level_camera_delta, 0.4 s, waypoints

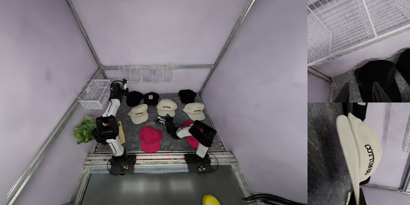R 141 778 469, 0 23 97, 6 -97 23, 4. L -278 598 673, 8 35 93, 93 31 -19, 31. Camera 872, 0 77 63, 100 0 0

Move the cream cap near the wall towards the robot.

R493521485501488501496 L500500500500500500501
